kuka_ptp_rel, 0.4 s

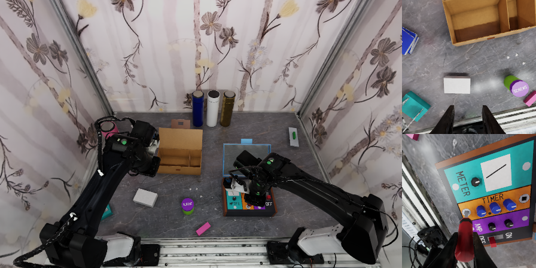R joints 43 80 66 -75 -1 -29, 162 -142 138, -2 2 -100, 95 -30 -3, 20. L joints -15 75 78 -78 1 0, 250 238 211, 24 -6 -97, -26 -96 0, 35. Camera -116 62 882, 62 -2 -78, -1 -100 1

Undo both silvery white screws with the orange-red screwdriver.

R: PTP_REL {A1 0.18, A2 0.49, A3 0.54, A4 -0.40, A5 -0.32, A6 -35.60}
R: GRIP(7.4)
L: GRIP(35.0)
